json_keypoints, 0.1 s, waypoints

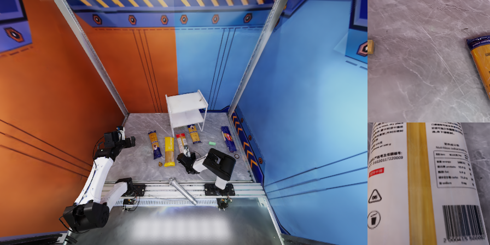R 261 -81 14, 77 12 -62, 16 -99 2, 96. L 284 343 211, 72 10 -69, 14 -99 1, 96. Camera -127 -67 890, 65 0 -76, -1 -100 -1
{"right": {"points": [168.2, -95.3, 88.8, 251.6, -24.1, 13.1, 270.5, -138.3, 15.1]}, "left": {"points": [197.7, 331.5, 293.5, 292.2, 285.5, 211.5, 276.1, 400.7, 210.8]}}

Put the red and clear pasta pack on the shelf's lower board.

{"right": {"points": [165.9, -92.4, 85.4, 247.9, -16.9, 12.0, 270.2, -131.3, 11.8]}, "left": {"points": [198.4, 332.0, 293.3, 292.2, 286.2, 210.4, 276.4, 401.5, 210.4]}}
